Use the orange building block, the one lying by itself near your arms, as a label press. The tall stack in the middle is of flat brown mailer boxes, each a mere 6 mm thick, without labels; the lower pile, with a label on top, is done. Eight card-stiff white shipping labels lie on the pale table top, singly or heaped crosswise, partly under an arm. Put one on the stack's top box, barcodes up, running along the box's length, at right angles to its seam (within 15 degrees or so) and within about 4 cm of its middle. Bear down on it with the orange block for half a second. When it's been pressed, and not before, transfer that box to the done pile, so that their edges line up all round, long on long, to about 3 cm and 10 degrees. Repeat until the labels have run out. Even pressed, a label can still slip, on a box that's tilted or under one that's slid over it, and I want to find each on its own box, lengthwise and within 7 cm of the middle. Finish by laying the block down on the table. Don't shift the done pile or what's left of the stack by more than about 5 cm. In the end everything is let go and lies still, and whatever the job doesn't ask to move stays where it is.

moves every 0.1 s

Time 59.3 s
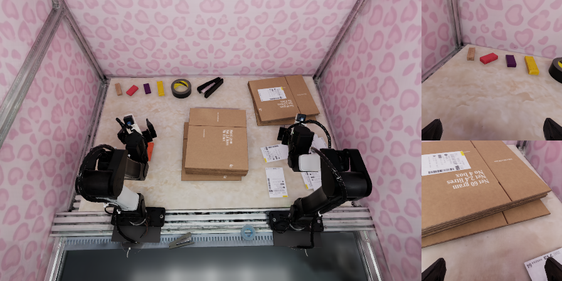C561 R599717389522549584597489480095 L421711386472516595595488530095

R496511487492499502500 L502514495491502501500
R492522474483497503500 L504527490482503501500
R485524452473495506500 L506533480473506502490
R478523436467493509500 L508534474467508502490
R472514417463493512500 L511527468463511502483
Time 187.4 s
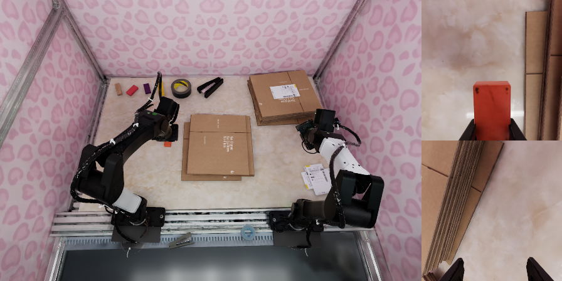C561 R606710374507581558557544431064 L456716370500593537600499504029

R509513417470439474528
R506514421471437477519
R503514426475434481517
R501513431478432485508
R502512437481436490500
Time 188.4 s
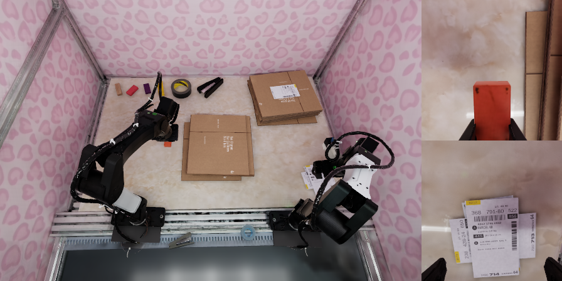C561 R619716339497597523599501512094 L456716370500593537600499504029

R492498495498494503500
R492497496498496503500
R492497497498497504500
R492497497498498504500
R493498497499498503500
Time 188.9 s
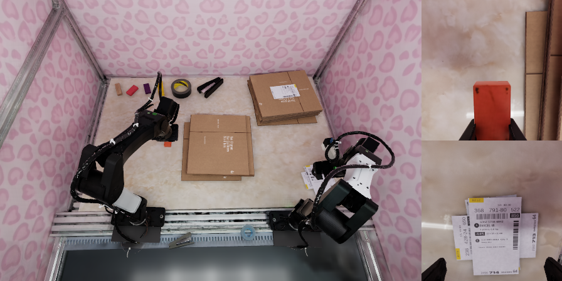C561 R619716338495597522599501516094 L456716370500593537600499504029

R495498498
R497499499
hold
hold
hold
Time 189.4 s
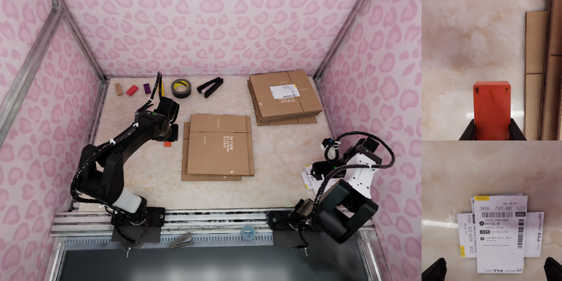C561 R617715338493598521598504518094 L456716370500593537600499504029

hold
R505503504502500498500
R509508508504500496500
R512521509504499496500
R512534507503499497500
R507542501500500499500
R505541498500500500500
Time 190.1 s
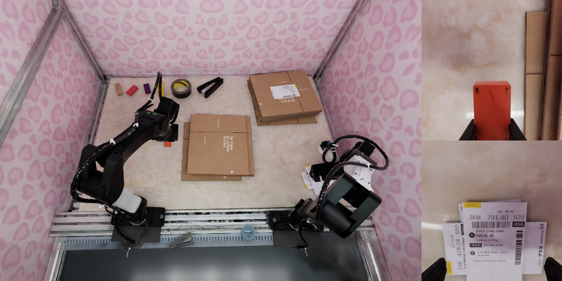C561 R619724339494597522598502519094 L456716370500593537600499504029

R504531499500501499500
R503524498500501500500
R501519499
R499518497
R497517495499501501500
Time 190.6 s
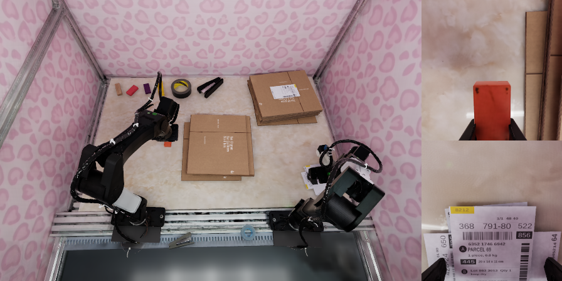C561 R620731339494597522598502518094 L456716370500593537600499504029

R496515494498501502500
R497512495
R497510495
R497510495498501501469
R497510495498501501469
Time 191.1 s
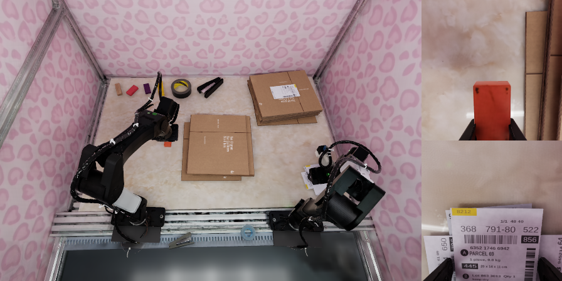C561 R619732339493597523598503519077 L456716370500593537600499504029

R496511492496501501483
R495511490496501502490
R492505487494502503490
R490499484492504505490
R483486487491508505490
R475474489490512504490
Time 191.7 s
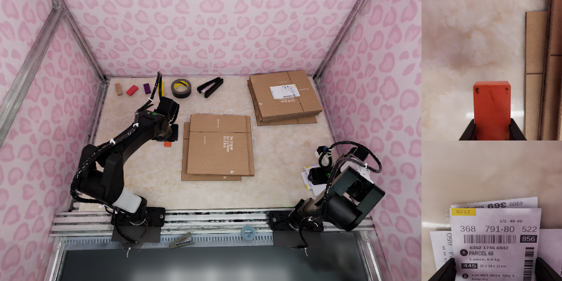C561 R617730338491598520599506516074 L456716370500593537600499504029

R462466501491514501490
R452465511492516499490
R442469517493516499490
R440473519493518499490
R439478523496518498490
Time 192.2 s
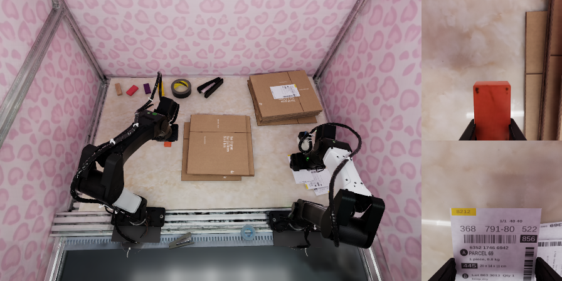C561 R593717346492598515599506513074 L456716370500593537600499504029

R439482527499518497490
R437491527500517497490
R436495529502516496490
R435497529503515496490
R435497531504514496490
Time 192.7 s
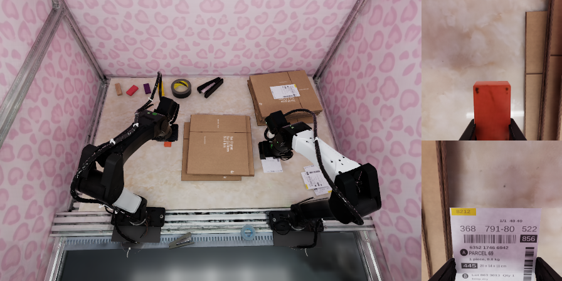C561 R562715355494599512600504509074 L456716370500593537600499504029

R434497533505513496490
R433498533506511496490
R433500532506510497490
R433501530506508497490
R437501529506507498490
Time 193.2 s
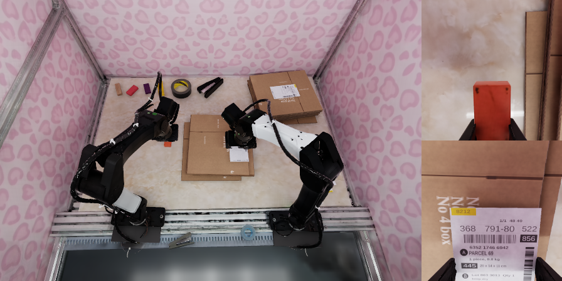C561 R530715367495599517600504505074 L456716370500593537600499504029

R439502528506506498490
R454502522505504498490
R467502517504503498490
R487501509503503497490
R498500505503503496490
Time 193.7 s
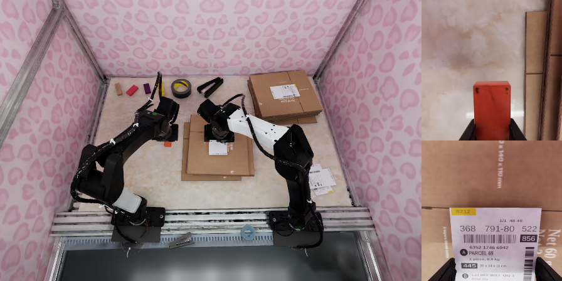C561 R512716374493598520600506504074 L456716370500593537600499504029

R504501503502503496490
R504501503502502496490
R503501503503502497490
R502501504503502497490
R501501503502501497490
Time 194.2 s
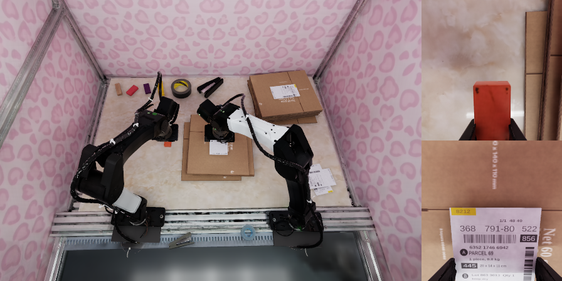C561 R513716374495598521600504502074 L456716370500593537600499504029

R501501502
hold
hold
hold
hold
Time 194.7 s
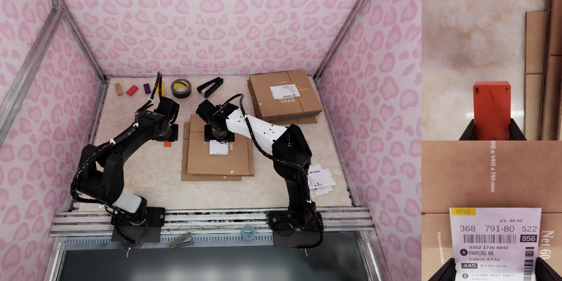C561 R513716375497598522600502502074 L456716370500593537600499504029

hold
R498502501
R497504504501500502490
R497509506
R498514507
R501516505
R503517503499500499490
R504514500
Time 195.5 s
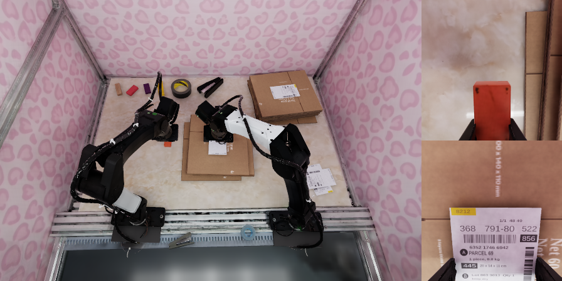C561 R512719376497597523600503502074 L456716370500593537600499504029

R504510500
R505508499498500499522
R506507498498500498522
R506501498498500498515
R507495497497500498500
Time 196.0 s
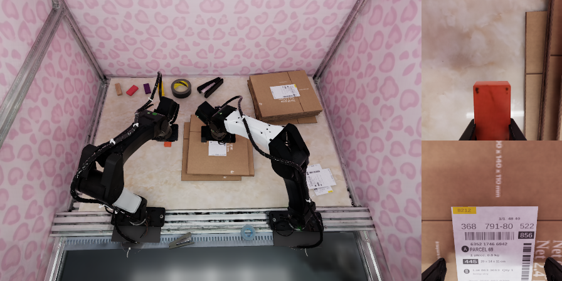C561 R512719375497597523600503502094 L456716370500593537600499504029

R502489496497500501500
R497484495498499504500
R498478491495498514490 L500500500500499500490
R502470487492498524490 L499500500500498500490
R518465489489499538472 L508501499500496500490
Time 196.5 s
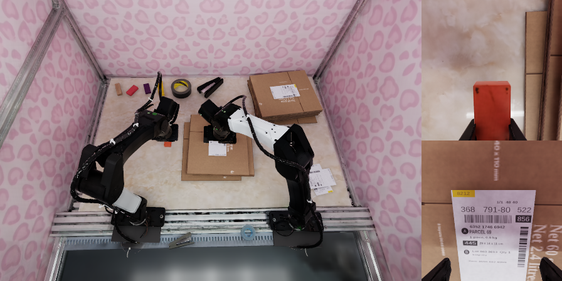C561 R514716372488598514599512501080 L456716370500593537600499504029

R532462496489500549477 L516501499500494500490
R543467501493500555473 L538502498500493500490
R544471502499498557484 L555502498499493500490
R544475496510496557488 L568503497499494501490
R545475493519495556500 L572504496499494501490
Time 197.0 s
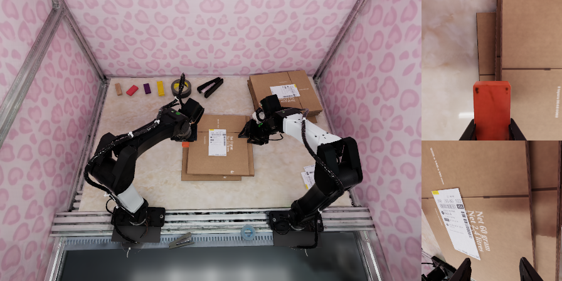C561 R539713371443581509580558483046 L475716370500593537600498504029

R543478493525497552500 L570505496499495502490
R540479498528499549500 L568505497500496502490
R524487502527498541500 L556509499500496502490
R512495504525497534500 L544513499501497502490
R499502504520496526500 L521522496498497504490
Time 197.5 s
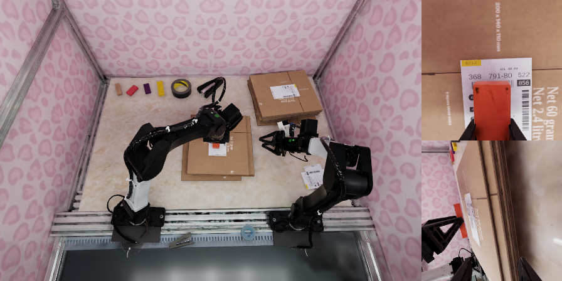C561 R557719370412538528536593488044 L508719370504592538600496501029

R493505502514496522500 L506528494496498506490
R489500502511497515500 L490538488492498510490
R488497503508499510500 L483546482489499512490
R486492502507498507500 L480548481488499513490
R485492500505497505500 L477554479487499515490
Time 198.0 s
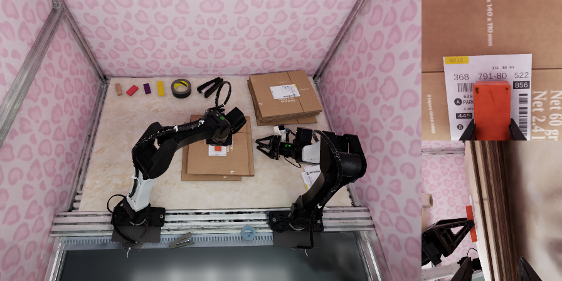C561 R554724371408525531523597490044 L509723369501593536600499501029

R487494497504497504500 L478553480487499514490
R490496495503497503500 L478552480487499514490
R494498493502497502500 L478552480487499513490
R496498494503497502500 L479552479487499513490
R498497494503498502500 L478552479487499513490
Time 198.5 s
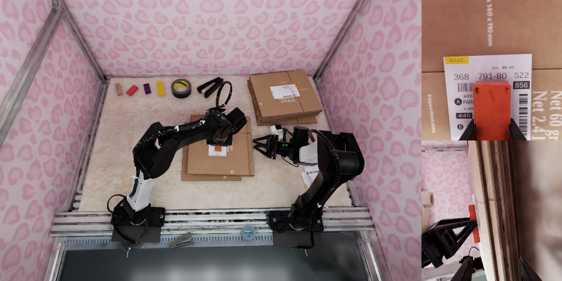C561 R551724371407523529522597491044 L509724369500593536600500501029

R498497494503498502500 L478552480488499513490
R498497494503498502500 L488518491495498507490
R498497493503498502500 L497484503503498500490
R498497494502498502500 L498480503502499500490
R498496496502498502500 L498477503502500499490
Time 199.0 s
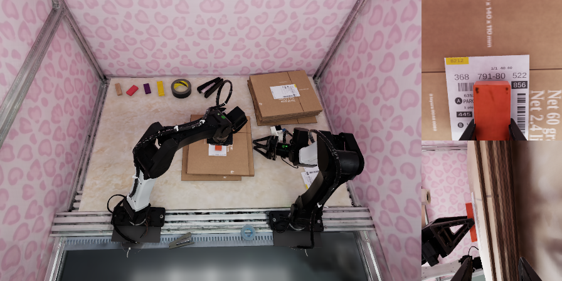C561 R551724370407523529521597492044 L510722369500593536600500501029

R499496498502498501500 L483478509502502499490
R499497498 L467480514502504499490
R499498499 L444485521501504499490
L430491525501504500490
L426497526501504500490
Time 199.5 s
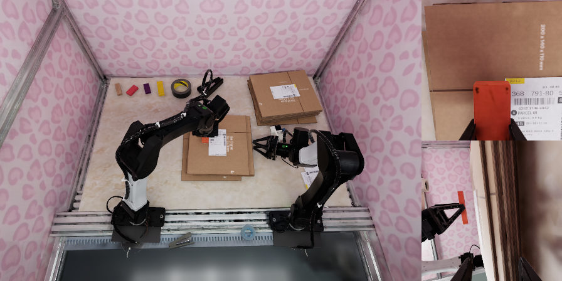C561 R550723370406521528520598493044 L492717377500593537600499502029

L428500525501504499490
L443503520501503499490
L457505517502502498490
L481511509502502498490
L496516502501501498490
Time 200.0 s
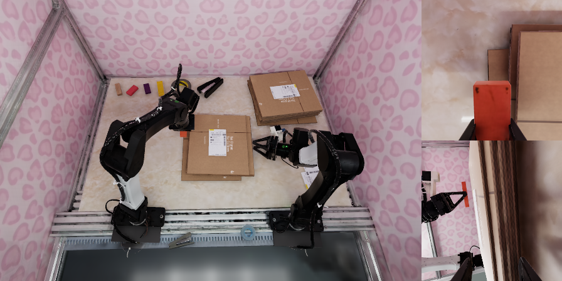C561 R550723369406521528520598493044 L471720384499593537600500505029

L503515497
L503515495499501499490
L501512494
L501509495
L501509495
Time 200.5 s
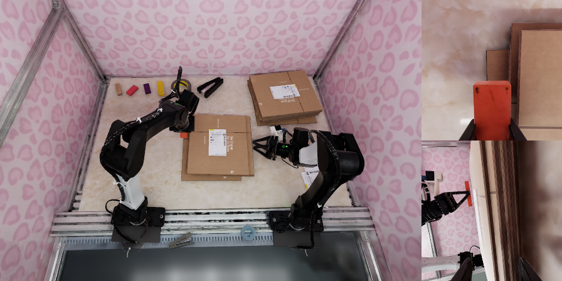C561 R550723369406521528520598493044 L471722384500593538600499504029

L501509495
L500509495
L500508495
L500506497
L501503498
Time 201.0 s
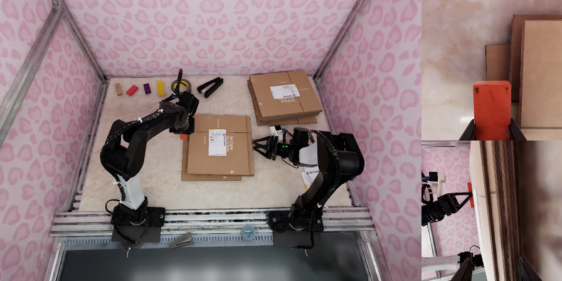C561 R550723369406521528520598493044 L471724383500593536600499504029

hold
hold
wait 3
R499500503
R497499505501502500500
R493499506
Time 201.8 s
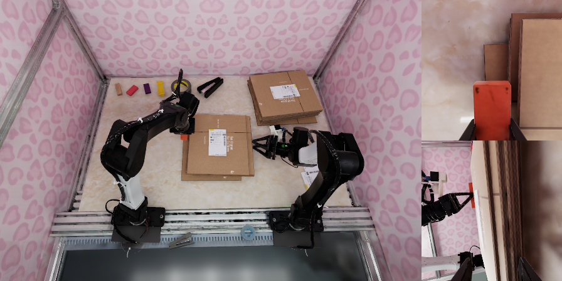C561 R549722370406521528520598495044 L472724383500593536600499504029

R490500507
R488504504
R487506501
R489509498496501501500
R490510496496500501500
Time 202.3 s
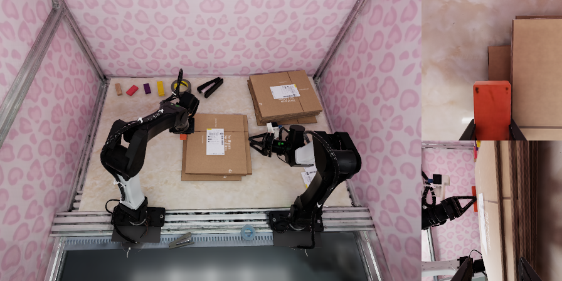C561 R546720373407521530521598497044 L471724383498593537600500504029

R492511494495499501500 L502500499
R494511492495498500500 L503500499
R497511491495498500500 L503500499
R499510491495498500500 L503500499
R499510492495499500486 L503500499
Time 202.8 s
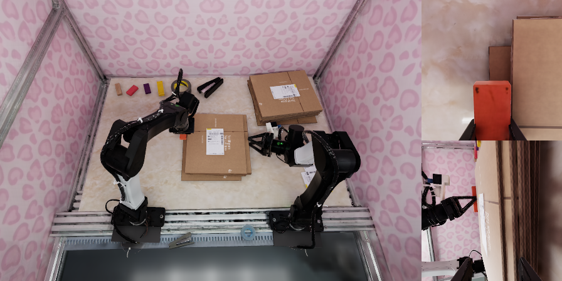C561 R545721373407521530521598497041 L471724383498593537600500504029

R499509493495499501487 L503500499
R499508493496499501493 L502500499
R499507494497499501500
R499507494497499501500
R499507494497499501500
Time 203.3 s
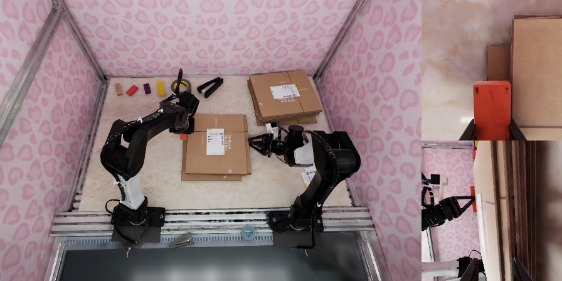C561 R545721372407521530521598496032 L471724383499593536600499504029

R499507494497499501500
R499506494497499501500
R499505494496499501500
R499505494496499501500
R499505495496499501500
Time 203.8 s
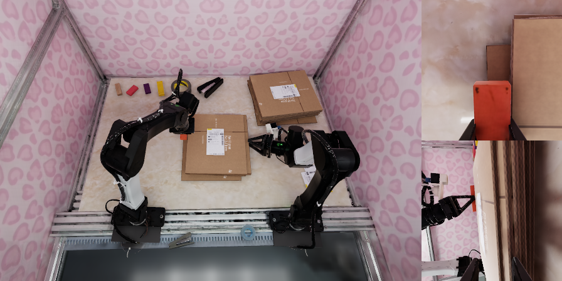C561 R545722372407521529521598497032 L471724383499593536600499504029

R499504496496499501500
R499503497497500500500
R499503497497500500500
R499503497
R499503497
R499503497
R499502498
R499502498
R499502499
R499501499
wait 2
L504501497
R500501499 L507502495501498500490
L513502490
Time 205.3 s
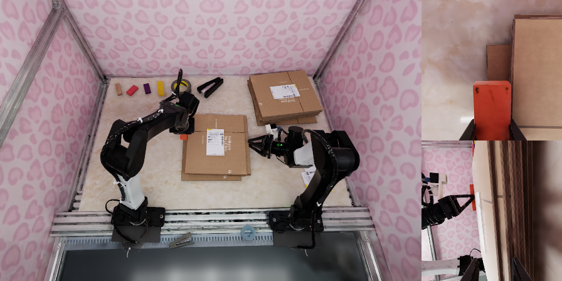C561 R545722371406521529520598495031 L471724383499593537600499505029

L519502486
L525502482
L526503480
L521503482499499500490
L516503485
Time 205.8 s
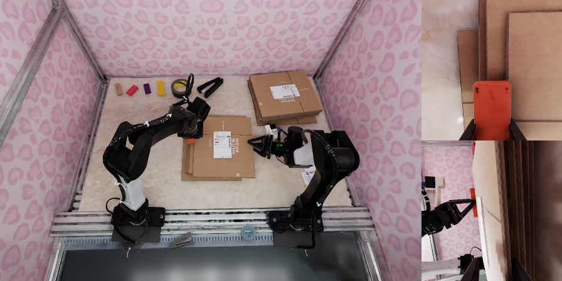C561 R545722371406520528520598494031 L480724378499593537600499503029

L509503490499499501490
R501501502 L506503493498500500490
R501501502501501499470 L499499495498502500490
R501501502501501499470 L494495495498503500490
R500496504503500500488 L477490493499504499490
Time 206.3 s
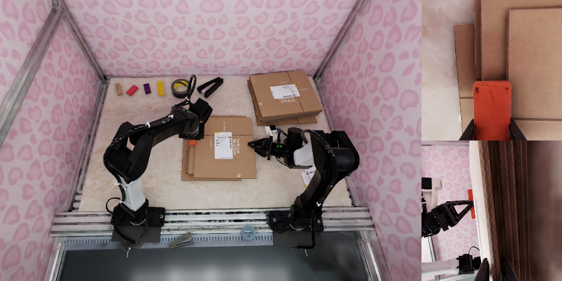C561 R545724370406521528521598494012 L481724376499593537600500503029

R500497505501500500489 L460484491500505499490
R501493505500501501489 L440482488501505500490
R502490506500501502490 L425481491504502502490
R502479506502501505490 L432485494505500503490
R502467508505501508490 L444489495504499504490
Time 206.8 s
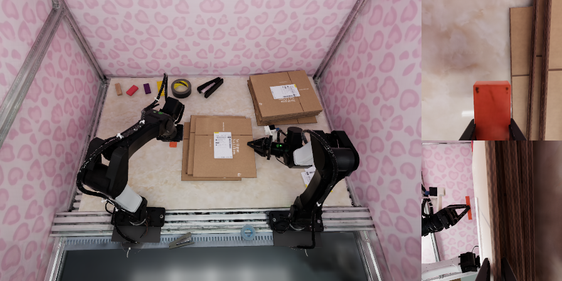C561 R544721370405519526518598493010 L460719370504594534600495502029

R502454507508501512490 L467493498503499504490
R503447506511502514492 L479497500503498504490
R505450506511503513493 L487498501503498504490
R506454506512503512495 L487498501503498504490
R506464507513502509495 L488496502504498504490
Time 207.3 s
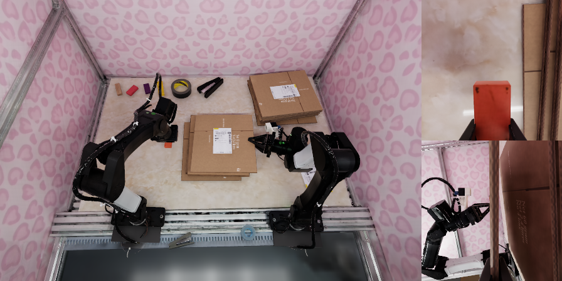C561 R542711369404505528502599490006 L457718369505594534600494501029

R506475506512502506495 L488496503504498505490
R506479505512501503495 L489496503504498504490
R506480505513501501495 L491497504503498504490
R506480505514501500495 L493499503502498503490
R506481505514501500495 L497499503
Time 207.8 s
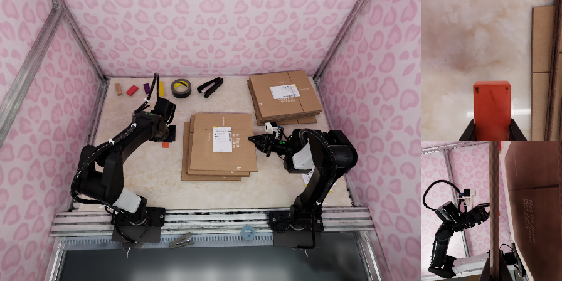C561 R542710369404502528499599488006 L454717369501593536600498503029

R506482505515501500495 L499500502
R506481505515501500495
R505483505514501500495
R505486505511502500495
R503489504508501500495
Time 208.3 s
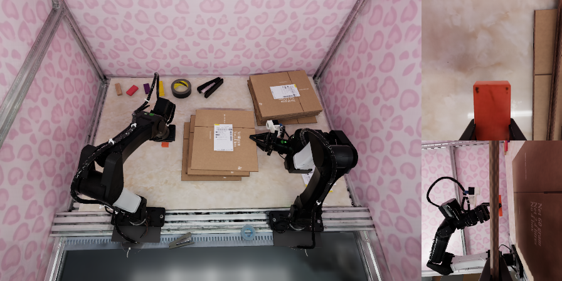C561 R543707370404499528498600496006 L453717370500593537600499503029

R502493503506501500495
R501495502504500500495
R500497502
hold
hold
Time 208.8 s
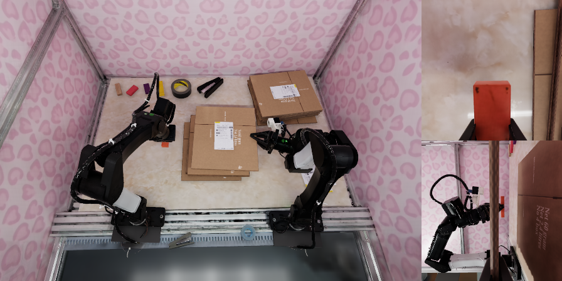C561 R543705371404498528498600502006 L453717370500593537600499503029

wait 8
R505501507498505500495
R510501513499510500495
R522499523499519500495
R532498532499526500495
R543497539499533500495
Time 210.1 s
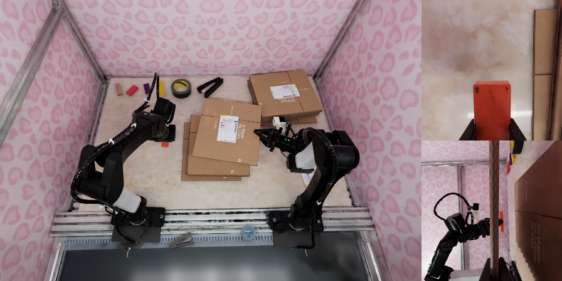C561 R548705376408498540498600500006 L453717370500593537600499503029

R549496542499537500495
R553494542500540499495
R555492542501540499495
R556492540501541499495
R558493539501541499495
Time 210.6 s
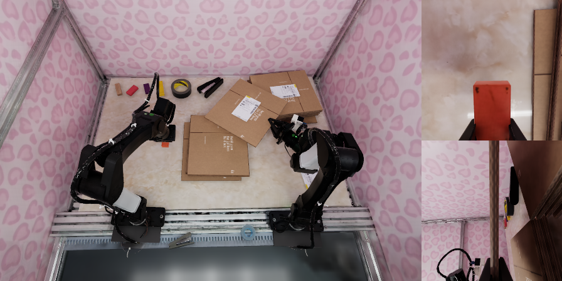C561 R566706391435501576499600498006 L453717370500593537600499503029

R560491538502541499495
R563489537503541498495
R563490535503541498495
R562493533502541499495
R557497530502537499495
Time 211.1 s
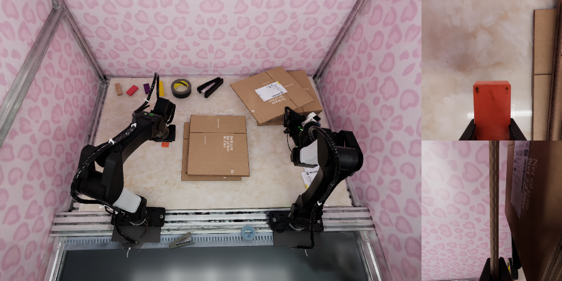C561 R589704406483502598501600499006 L453717370500593537600499503029

R552500528501534499495
R537501522502526499495
R525500518502519500495
R513504511502511500495
R505509507501505500495
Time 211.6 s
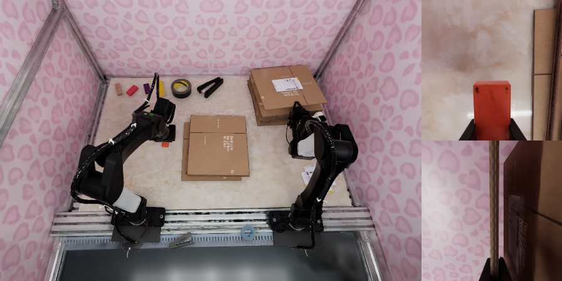C561 R601707414509503600501600497006 L453717370500593537600499503029

R501514503500502500495
R499514502500500500495
R498512502499500500514
R498516501496500501505
R498514499490500501521
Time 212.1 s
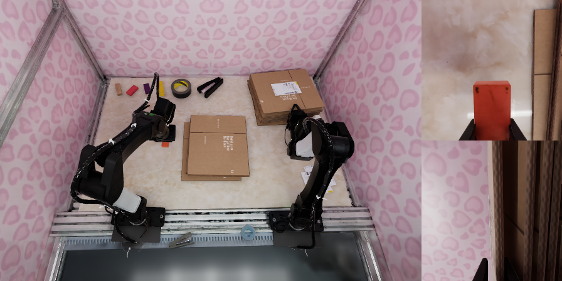C561 R601714414510507599501600492016 L453717370500593537600499503029

R498509496486500502514
R497507495484500502510
R497509494483500502500
R496519491477500503500
R496526488471500504500
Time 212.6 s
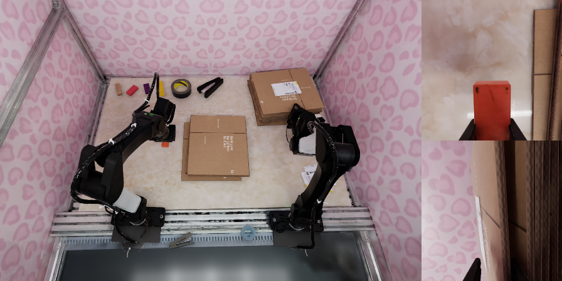C561 R601714413510523597498597477028 L453717370500593537600499503029

R496521487468499504500
R496519486467499504500
R495516483469499504500
R495511482472499504500
R494508475476499503500
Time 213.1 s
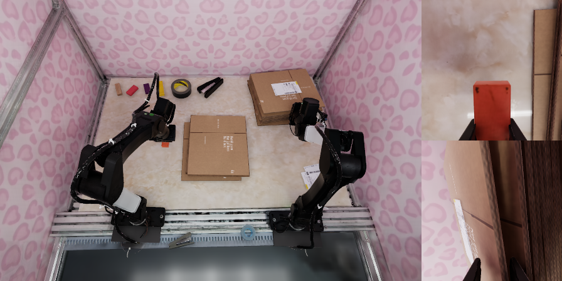C561 R601714412509551586495586450028 L453717370500593537600499503029

R493504470480499502500
R495504459481500500500
R496503452480500498500
R502503436478500494512
R508507421474500489512
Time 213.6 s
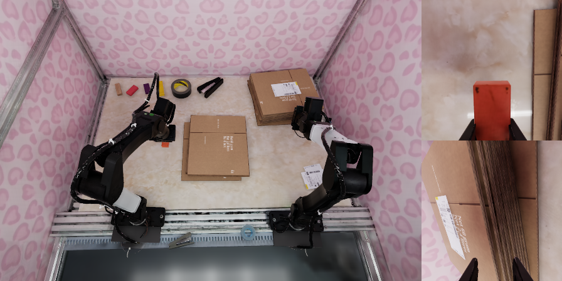C561 R601712400509565576494576435033 L453717370500593537600499503029

R514510406471500485519
R518512400468501483514
R521515397466500481528
R523517395463499480522
R524520395460498478529
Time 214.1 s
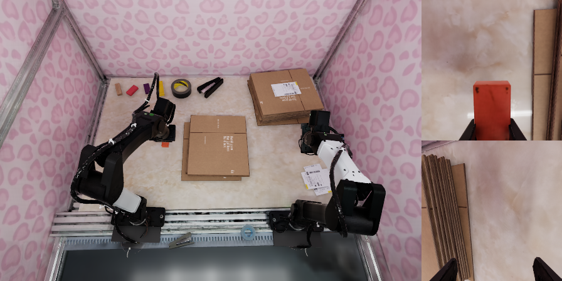C561 R606709366523582552507552415077 L453717370500593537600499503029

R524520395458497478519
R522520402458496478514
R521518408458495479505
R515516431467496484500
R510513451476497488500
